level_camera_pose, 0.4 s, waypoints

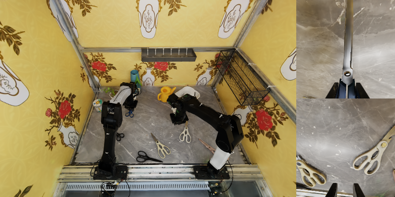R 186 751 395, 1 100 -1, 99 0 16, 20. L -142 810 550, -2 100 -7, 98 0 -22, 22. Camera 888, -1 77 63, 100 1 0
R547688349501600499599500516020 L465703388498600493598500478022

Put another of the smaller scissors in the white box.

R547688349501600499599500516021 L465697388500600498598500478000
